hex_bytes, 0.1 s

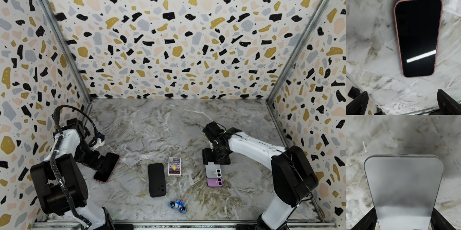R 198 825 420, -5 99 9, 100 5 2, 71. L -353 798 393, 0 100 0, 93 0 -37, 91. Camera 889, 1 76 65, 100 -1 0

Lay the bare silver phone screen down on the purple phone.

80080181F8008008006E2800800800800800800012
